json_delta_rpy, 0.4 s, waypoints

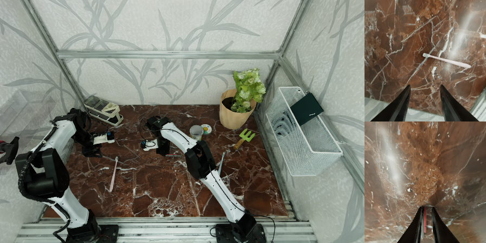R 381 35 14, -2 5 -100, 100 -2 -2, 18. L 336 337 117, 6 -20 -98, -95 -31 0, 56. Camera -115 -59 887, 64 -1 -77, -1 -100 0

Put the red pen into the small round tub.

{"right": {"position": {"x": 0.9, "y": -16.6, "z": 2.8}, "rotation": {"roll": -3.7, "pitch": -0.5, "yaw": -0.3}, "grip": 0.18}}
